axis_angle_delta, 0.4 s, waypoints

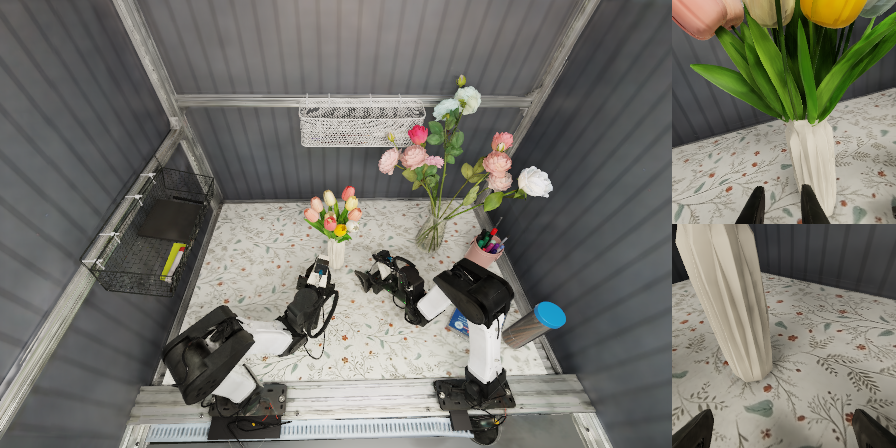R 375 -45 71, 74 63 -22, 63 -77 -7, 87. L 324 108 183, 98 -18 -3, -18 -96 -20, 22. Camera -110 74 887, 64 -1 -77, -2 -100 0

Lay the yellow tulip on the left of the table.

right position: 0.7 6.0 1.2; rotation: 0.24 -0.88 0.42 9.3; gripper: 8.6
left position: -1.4 -4.1 5.9; rotation: -0.31 -0.95 -0.10 11.0; gripper: 2.1
